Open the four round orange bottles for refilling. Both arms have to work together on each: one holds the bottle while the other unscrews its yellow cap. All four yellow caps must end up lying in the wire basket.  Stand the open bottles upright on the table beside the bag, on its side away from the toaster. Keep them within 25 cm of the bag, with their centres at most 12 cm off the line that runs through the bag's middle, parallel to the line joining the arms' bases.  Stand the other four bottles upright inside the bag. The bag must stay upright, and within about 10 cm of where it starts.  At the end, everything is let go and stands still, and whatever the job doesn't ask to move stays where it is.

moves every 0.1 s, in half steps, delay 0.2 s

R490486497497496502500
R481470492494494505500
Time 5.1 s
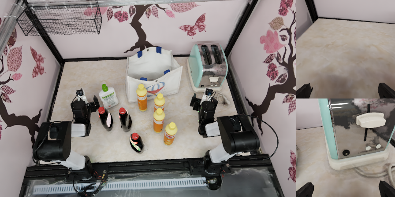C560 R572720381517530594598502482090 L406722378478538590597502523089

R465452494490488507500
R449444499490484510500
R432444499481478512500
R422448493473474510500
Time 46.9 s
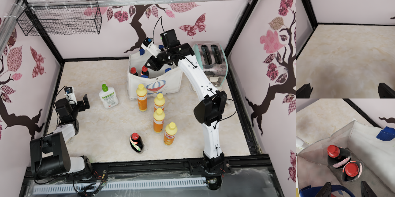C560 R495674401437569535559512580041 L397710377495541591600503504089

R553458447468564527500 L578480477473586500473
R558464441464568529500 L574486472473580500473
R565460433460576533500 L572492473473576500485
R572458426458582537500 L571496471472572499500
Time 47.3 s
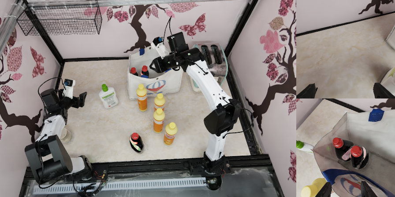C560 R503669391441569541576531558041 L404701378527548583593508465063

R579458418456590541500 L571494471473570500500
R585466411451596545500 L575488473474570499500
R589472408449600546500 L581484474476572501500
R589478408448600547500 L589482475476574501500
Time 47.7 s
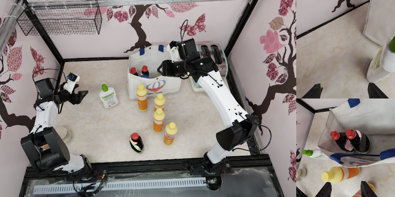C560 R513663378446568549583553518041 L410696379547557567578508438062

R589484408449600549500 L590482473474574502500
R587490407449600549500 L588482471474572502500
R587492409451598547500 L579484468474564502500
R585492413453596548500 L571488464476556501500
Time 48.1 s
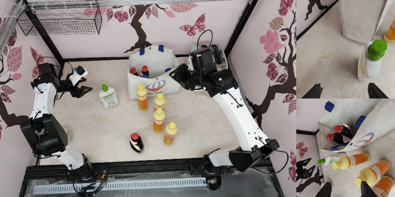C560 R525656363453568556564570469041 L420690382562565544551509414062

R576498425460586540500 L555494461476544501500
R566502435465574534500 L544498462477536500500
R551506454472560526500 L531504464479524498500
R539504465478548521500 L520510467480514497500
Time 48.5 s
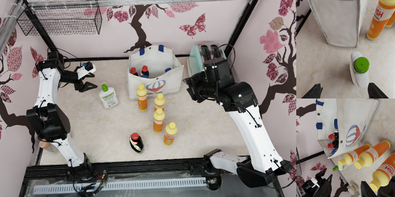C560 R536653351461569561529572437041 L428687382568569526528508404062

R527502480487532512500 L513512470480508497500
R519498486495522506500 L510510477482504496500
R514496489500514503500 L511510482485504496500
R512496493501510502500 L512510483486504495500
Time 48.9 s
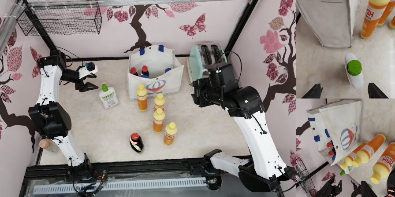C560 R539654348466572560512566426041 L429686380568570521524506403062

R511496492502506499500 L509508486489502496500
R510496493502506499500 L507504490492502496500
R508496494 L504500492
R505498496 L503500498
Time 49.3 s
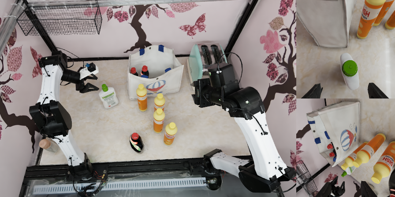C560 R540654348467572561509566426041 L430688379569570517523501403062

hold
hold
hold
hold
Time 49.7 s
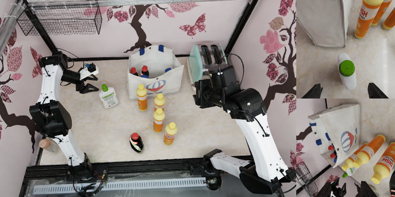C560 R541653347468572562508567426041 L430688378569570516522500403062

hold
hold
hold
L510514500500506500500
L520528500500514500500
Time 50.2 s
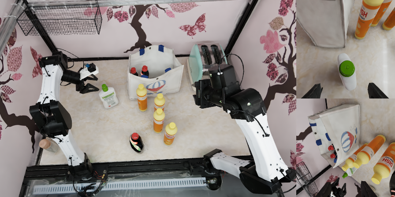C560 R540653347468572562508567426041 L431688378570570516522500403062

L528544501500516500500
L531554502500514500500
L528552501500508500500
L524544505
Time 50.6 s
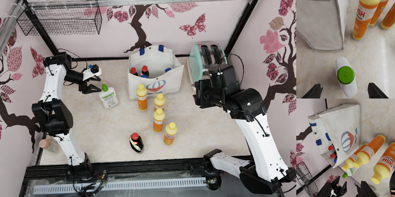C560 R540653347468572562508567426041 L435692378571570510515499401062

L518534507
L515528506
L508518504501496502488
L502508503501496502488
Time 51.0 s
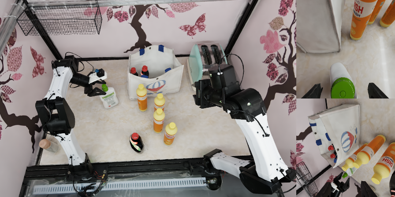C560 R540653347468572562508567426041 L439699378571570508512499401062

L498500501500496500493
hold
hold
hold
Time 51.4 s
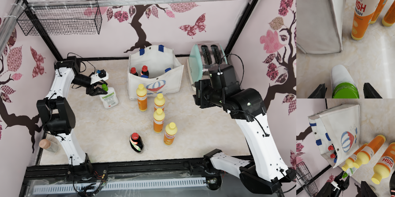C560 R540653347468572562508567426041 L439700379571570509512500401050

L498498497500496500488
L499498496500498500488
L500496497501498502493
L500490500
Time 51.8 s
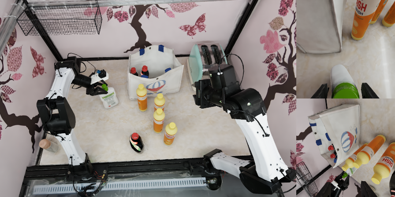C560 R540653347468572562508567426041 L439701379571570508513498401039

L499490498
L499492498
L499496498501500502462
L499502498500500500462
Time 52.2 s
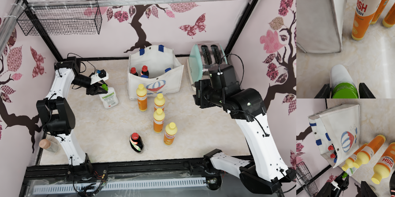C560 R540653347468572562508567426041 L439700379571570510514500401038

L500504500500500500470
L500504500500502500470
L500504500500502500470
L501474502502502499490
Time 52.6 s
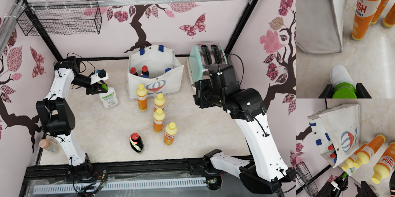C560 R540653347468572562508567426041 L439699379571570510514500401031

L504446502505500496490
L504446502
L506454505505502494490
L508466504505502494490
L507472502504502495490
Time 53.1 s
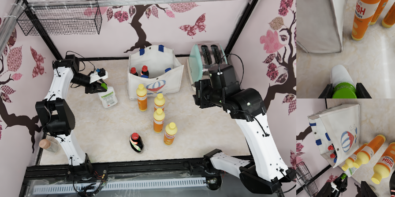C560 R540653347468572562508567426041 L439696379570571510514500401031

L508474504505502494490
L508474507505502494490
L505466506504502495490
L502458503499500498490
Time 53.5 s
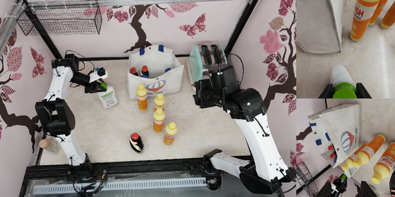C560 R540653347468572562508567426041 L439695378570571510514500401031

L503470500
L503490498495500496490
L502508493492500496490
L502510496492500496490
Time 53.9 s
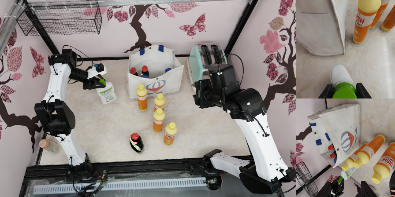C560 R540653347468572562508567426041 L439688379570571512514503401031

L504510499
L503510500
L502506503
hold
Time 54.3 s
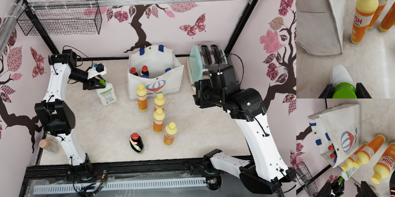C560 R540653347468572562508567426041 L439689378570571510514500401031

hold
L503498500
L503496500
L503496500
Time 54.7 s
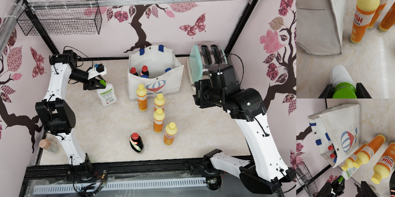C560 R540653347468572562508567426041 L439690379570571509514499401031

hold
hold
hold
hold
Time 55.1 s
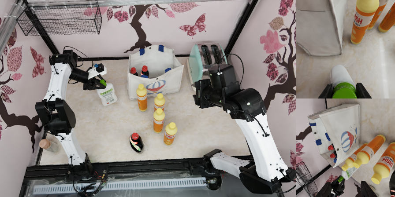C560 R540653347468572562508567426041 L439689379571570509514499401031

hold
L504466492498496501490
L506432485497490500490
L522388479496476498490
L535362473496464495490
L553342465495454494490
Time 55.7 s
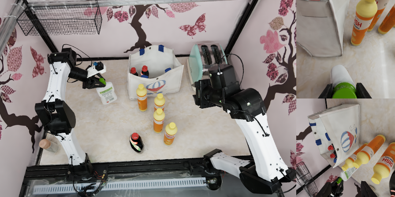C560 R540653347468572562508567426041 L440683379571570512517500401031

L561326461497446490490
L566324475500440487490
L562336493499434486490
L567350519507432482490
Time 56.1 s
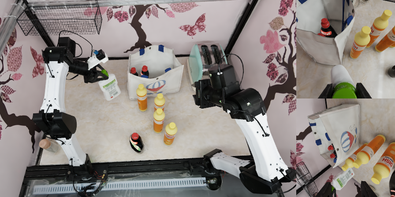C560 R540653347468572562508567426041 L451659374571566524535496406031

L572356539514430479490
L569370558522430476490
L565368576531430472490
L558388587535436473490
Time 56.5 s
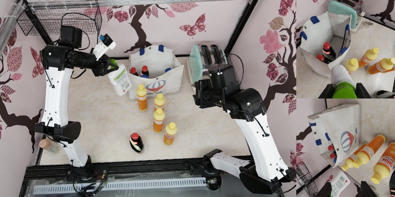C560 R540653347468572562508567426041 L467640371569561538554491416031

L555400589538442474490
L550414603539442475490
L547418615541440474490
L541428624542438476490
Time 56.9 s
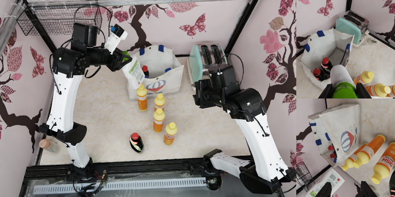C560 R540653347468572562508567426041 L479633373566554552567489426031

L536430628544438475490
L531432624545440476490
L528432620546442475490
L527448622543442477490
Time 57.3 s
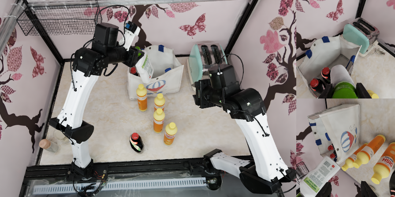C560 R540653347468572562508567426041 L490637384557553563578490438031

L527458622542442479490
L526480624538442481490
L525496619535444483490
L516502611535444486490
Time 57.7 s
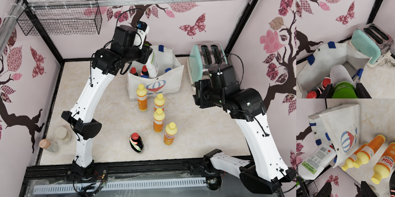C560 R540653347468572562508567426041 L498646395546553571586492450031

L511506607533444487490
L502514602532446489490
L498520597528448491490
L491516584528452494490
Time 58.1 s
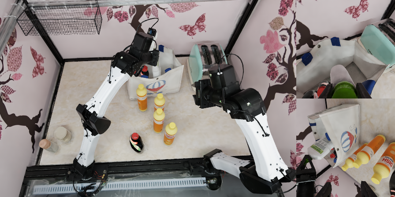C560 R540653347468572562508567426041 L504664405534558574592495462031

L488512577526456495490
L489522561520464497490
L491534547513470500490
L492540536508476501490
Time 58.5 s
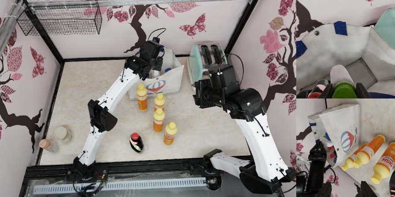C560 R540653347468572562508567426041 L506683410523566571595499470031

L495552526505482504490
L492526526510482503490
L493494530517482500490
L493470538524482499490
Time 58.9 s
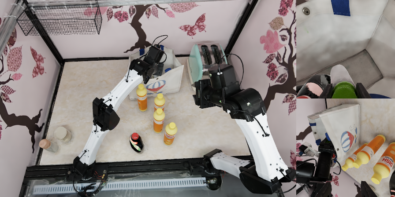C560 R540653347468572562508567426041 L506696409520574564596499472031

L491470537524482499490
L491470537524482499490
L491470537526482501490
L491470537526482501490
L491472537523484500490
